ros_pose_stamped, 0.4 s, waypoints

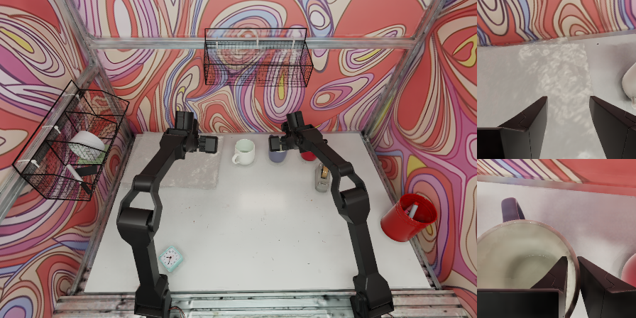R 608 -143 85, 63 7 -77, 12 -99 0, 6. L 533 228 173, 71 -10 -70, -13 -99 1, 35. Camera -133 68 865, 64 0 -76, 0 -100 0
right_pose: {position: {x: 0.6084, y: -0.1432, z: 0.0848}, orientation: {x: -0.939, y: -0.055, z: -0.338, w: 0.019}}
right_gripper: {position: 0.0059}
left_pose: {position: {x: 0.5330, y: 0.2281, z: 0.1731}, orientation: {x: 0.919, y: -0.060, z: 0.389, w: 0.029}}
left_gripper: {position: 0.0347}

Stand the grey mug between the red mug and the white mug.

right_pose: {position: {x: 0.6094, y: -0.1439, z: 0.0793}, orientation: {x: -0.939, y: -0.055, z: -0.339, w: 0.018}}
right_gripper: {position: 0.0000}
left_pose: {position: {x: 0.5331, y: 0.2287, z: 0.1734}, orientation: {x: 0.919, y: -0.059, z: 0.388, w: 0.029}}
left_gripper: {position: 0.0352}
